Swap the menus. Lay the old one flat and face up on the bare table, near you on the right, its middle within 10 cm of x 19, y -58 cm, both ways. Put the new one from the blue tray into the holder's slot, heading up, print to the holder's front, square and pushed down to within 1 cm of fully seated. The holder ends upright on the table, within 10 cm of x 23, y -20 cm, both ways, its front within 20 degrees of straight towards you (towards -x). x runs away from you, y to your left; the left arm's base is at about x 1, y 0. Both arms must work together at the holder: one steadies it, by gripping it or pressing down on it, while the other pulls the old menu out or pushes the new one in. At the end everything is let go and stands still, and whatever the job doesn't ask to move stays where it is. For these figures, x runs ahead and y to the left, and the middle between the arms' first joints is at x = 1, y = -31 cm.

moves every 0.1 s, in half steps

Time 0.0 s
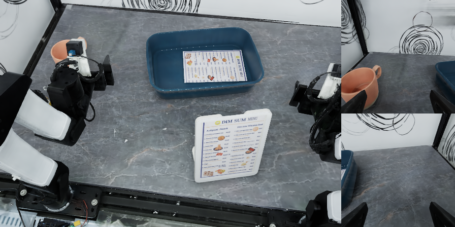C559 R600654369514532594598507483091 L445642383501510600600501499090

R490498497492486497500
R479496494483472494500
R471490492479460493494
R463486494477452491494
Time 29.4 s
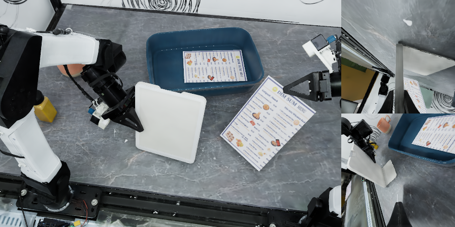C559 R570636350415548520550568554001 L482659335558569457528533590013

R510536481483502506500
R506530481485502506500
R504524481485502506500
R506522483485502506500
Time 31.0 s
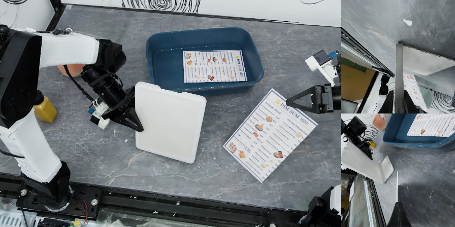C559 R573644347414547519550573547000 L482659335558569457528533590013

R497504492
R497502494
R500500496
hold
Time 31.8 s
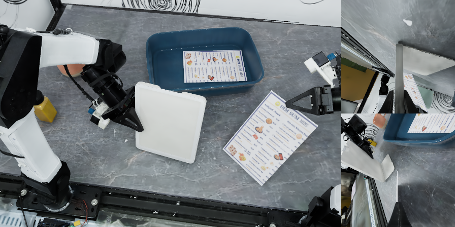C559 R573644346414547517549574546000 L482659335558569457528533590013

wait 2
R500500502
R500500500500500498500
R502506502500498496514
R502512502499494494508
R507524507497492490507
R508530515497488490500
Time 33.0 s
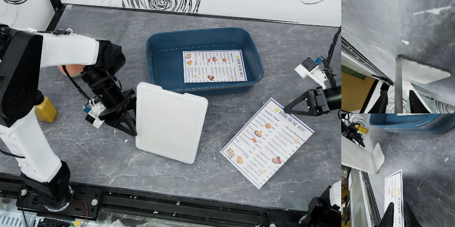C559 R577656348418557503552573544017 L478663335549576457528532590036

R516550518494480487507 L503468490490500485524
R514550514494480487505 L495460489488500483514
R511550511494480487507 L480452500488498481508
R511550511494482487500 L471446514489496479500
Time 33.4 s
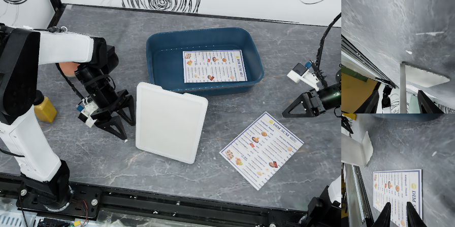C559 R580665350422563491553572545026 L472662335547576455530534589055

R512548519498484486506 L468448538494488483500
R513546525504486485500 L470454550498482484500
R511532523507490489500 L491460539498484484500
R511516523511496489500 L508466549503482488500
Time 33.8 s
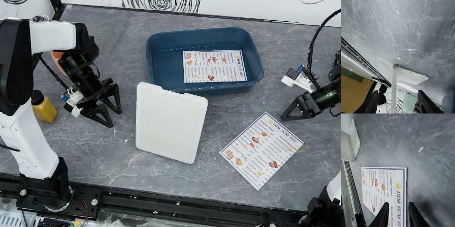C559 R582672352428568485555569548030 L463660343547578459525533591055

R515506524513500488500 L522470564507480491500
R515500526515502488500 L525472573509478493500
R513488525508506485500 L529476585513474494500
R513478523502510482500 L532480593516472496500
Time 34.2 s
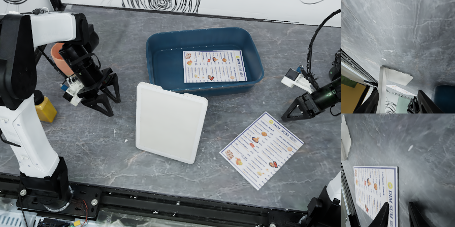C559 R584674353432572486559565548030 L461661353544583466519528594055

R513472523502512482500 L533480589515472494500
R508454545503514477500 L537480586515474494500
R500436566507516475500 L539480584513474494500
R494424583507516471500 L541482586515476494500
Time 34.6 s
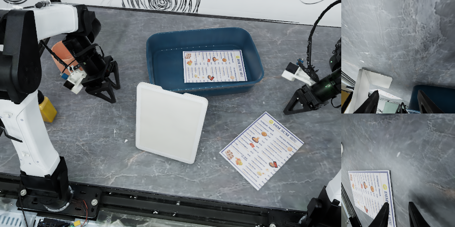C559 R586672357439579487567559545030 L461662363540589477509522597055

R488418582507518471496 L542482583515478492500
R487420574505522471500 L544482579515478492500
R486424570503524471500 L546482579515478492500
R489440546502520480500 L546478559510482487500
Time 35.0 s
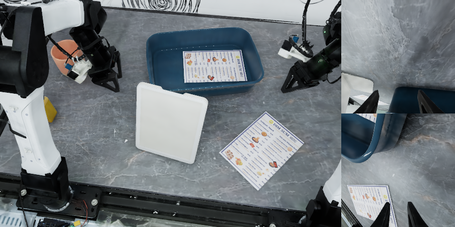C559 R584662372454589495579544542027 L461664376534593488500513599055

R486444550504522479500 L546478559512484486500
R480452553503524477500 L546480563513484488500
R476448565507524473500 L549482571515484488500
R463456575508524471495 L556482576515484488500
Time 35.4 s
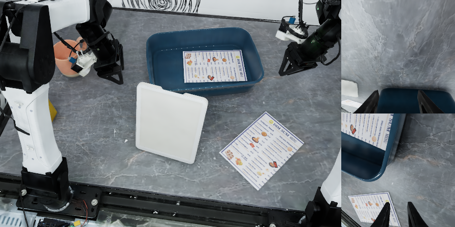C559 R582655380464593501587533538027 L462664383530595494494508600055

R459472574507528471495 L559482573514484486500
R467486558505528473500 L558480563512486484500
R463490559509530473500 L564482549510490483500
R459488563512532470500 L569484534508494481500
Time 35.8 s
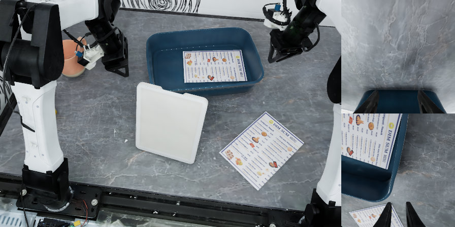C559 R574651390482598507594516529023 L465666393525597502489501599055

R465488561515528476500 L565484524506496479500
R457492564519528475500 L568484516503498477500
R457494564523532475500 L568484512501498476500
R467494560524528479500 L564482512501500476500
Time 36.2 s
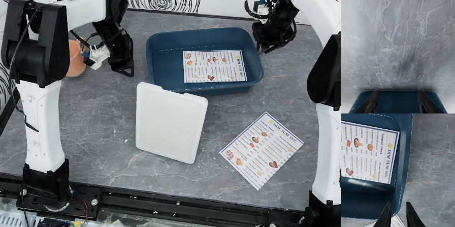C559 R566651398496599514598501520023 L469668394524597502489500599055

R457504560526522485494 L558478511501500476500
R455510560527516489494 L552474510501498476500
R454512566529514492500 L547472508501498476500
R463506557526510495500 L547472508501498476500
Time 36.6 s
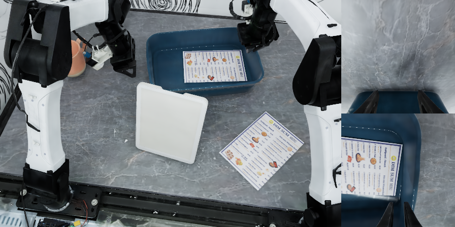C559 R559655402505598521599492515017 L470669394524597502488500599055

R479508539518508498500 L547472508501500476500
R493508525512508501500 L545476505501500476500
R498514518510506501500 L538482499499500478500
R497520510506506501500 L528488495496500482500
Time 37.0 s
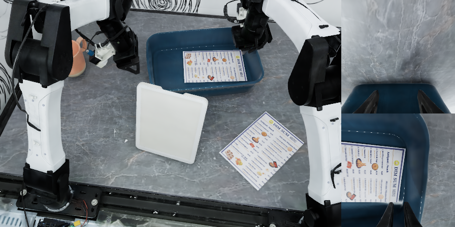C559 R558657403507597522599490513017 L473667396528596505488499599055

R497514508506504501500 L519490494496502486500
R496502515508504503500 L513492494497502490500
R496498515508504503500 L507494495
R496500513508504503500 L504496498
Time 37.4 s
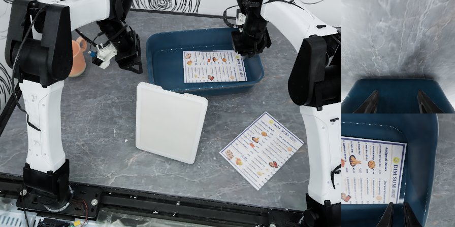C559 R558661402508598520599489513017 L475666395534594503488501599055

R495504511506504501500
R495500511508502501500
R496492517510502503500
R496492515510502503500 L496500499
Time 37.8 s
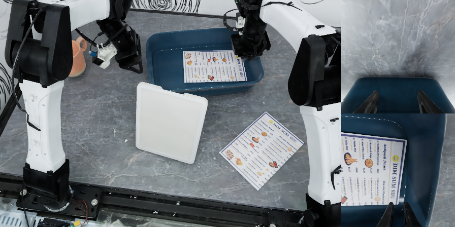C559 R559664401509598518599489513017 L476665395534594503488501599055

R494486517510502503500
R494484519510502503500
R494480519510502503500
R494480517510502503500
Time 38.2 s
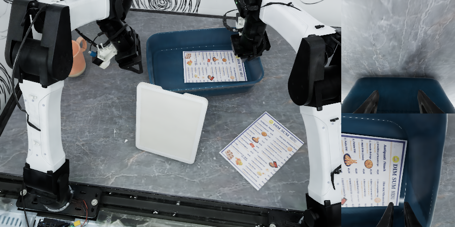C559 R559664402509598519599489512017 L475665395534594502488502599055

R496482515510502503500
R496482513508502503500
R497484506
R498486502
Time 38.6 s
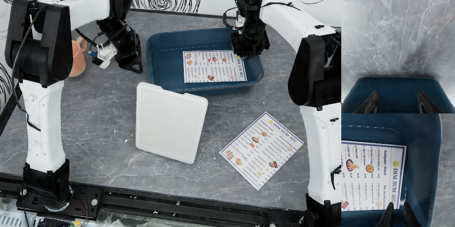C559 R558664403508597522599489511017 L475665395534594502488502599055

R498486500
R498488500
R498492500
R500498498
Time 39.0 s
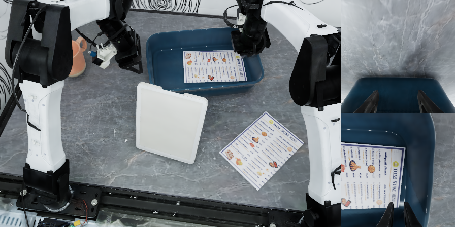C559 R558662404508597523599489511017 L475665395534594502488502599055

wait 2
R497498510504500501500 L506500501
R493496523510500503500 L512500501
R493524521508500503500 L514500502
R494554517504500501500 L518504500
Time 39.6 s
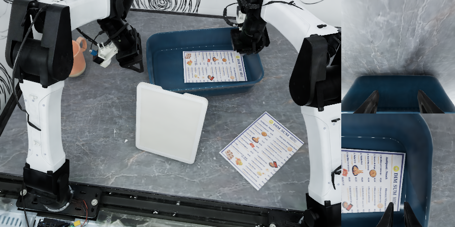C559 R558662406507596527599490510017 L477664396535594504489500599055

R497578504498500500500 L520506500
R498588496494498499500 L518510498
R496578499494498499500 L512512497
R496570500494498499500 L506512497
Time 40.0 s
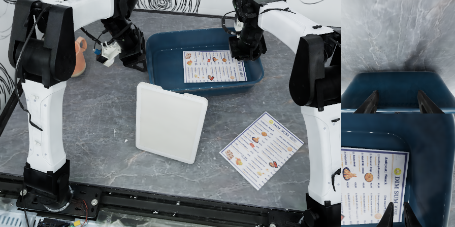C559 R557668406507596527599490510017 L479664396535594504490500600055

R498568496492500499500 L504510498
R503576488488500497500 L502510498
R494576481490500499510 L502510498
R482570482492498501510 L502510498
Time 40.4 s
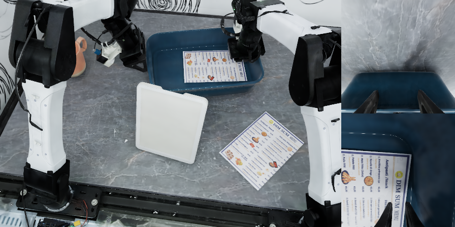C559 R557672406507596527599490510023 L479664396535594503489500599055

R472558483498498502516 L502510498
R463540490505498505510 L502506498
R463528494507500507516
R463518496509500509511
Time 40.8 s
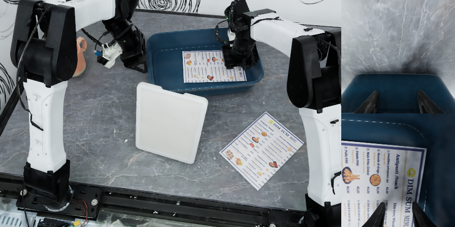C559 R553675404506595530599490511043 L479665396534594503488501599055

R471518497505500507506
R475518493503500508510
R475518493503500508510
R477518491503498508505
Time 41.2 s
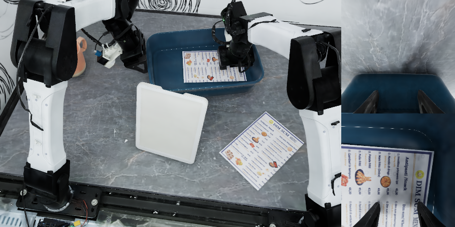C559 R550675405504594534599492510055 L479665396534594503488502599055

R477518491503498512506
R477516491504498514506
R483514492504498518506
R487512496504498520500
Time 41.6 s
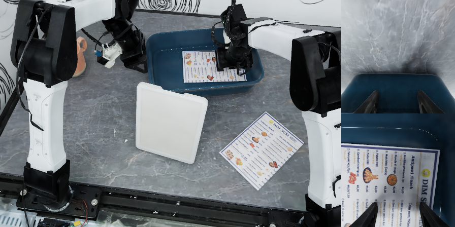C559 R547675404500593538599496510063 L479665396534594503488502599055

R492510497505498522500
R494508501505498522500
R498506502504498518500
R500508504504500514500
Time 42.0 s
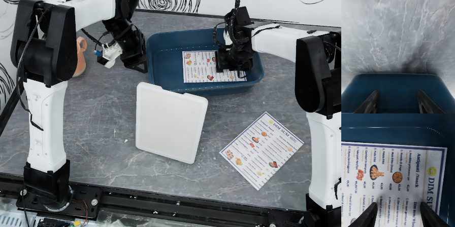C559 R546675403492591540599504511063 L479665396534594503488502599055

R500508504501500508500
R500510502499500506500
R500510500
R500510500
